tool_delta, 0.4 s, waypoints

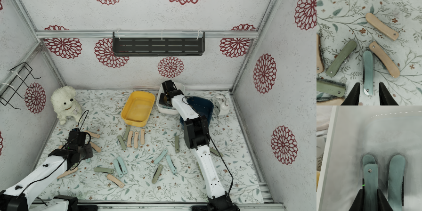R 44 857 750, -15 82 56, 97 24 -9, 23. L -370 825 395, -17 84 51, 95 1 31, 28. Camera 893, 0 77 64, 100 0 0

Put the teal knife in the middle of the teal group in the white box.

R499500500500500500515 L500500500500500500499
